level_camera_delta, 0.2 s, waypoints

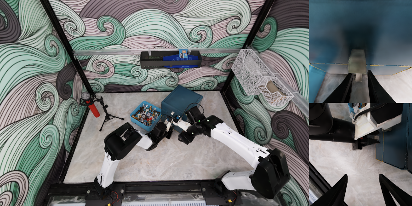R 157 730 387, -32 91 26, 62 -1 78, 70. L 101 821 502, 57 40 72, 79 -2 -62, 32. Camera 871, -1 76 65, 100 1 0

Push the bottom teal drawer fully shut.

R500500500500500500501 L499506502499501503501
